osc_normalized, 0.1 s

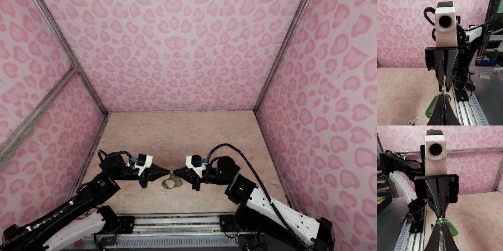R 124 -17 313, 11 99 -2, 99 -11 -5, 5. L 128 22 310, 0 -100 -1, -100 0 1, 1. Camera -118 -65 885, 64 0 -77, -1 -100 -1

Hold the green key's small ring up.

[0.000, 0.000, 0.000, 0.000, 0.000, 0.000, 0.91, 0.000, 0.000, 0.000, 0.000, 0.000, 0.000, 1.00]
